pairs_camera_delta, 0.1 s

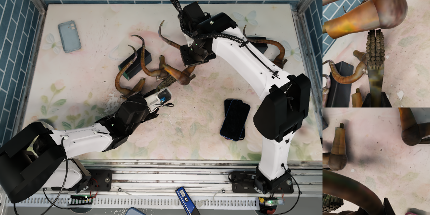R 108 -162 805, -6 10 99, 96 -27 8, 20. L -25 -50 821, 44 -57 69, 57 77 28, 14. Camera 843, -1 -34 -94

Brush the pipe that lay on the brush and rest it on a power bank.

R: position x=-8 y=-10 z=-7 rotation rx=+2.6 ry=-1.8 rz=+0.6 grip=-20 | L: position x=-2 y=+0 z=+1 rotation rx=+0.0 ry=-0.4 rz=-0.1 grip=-14
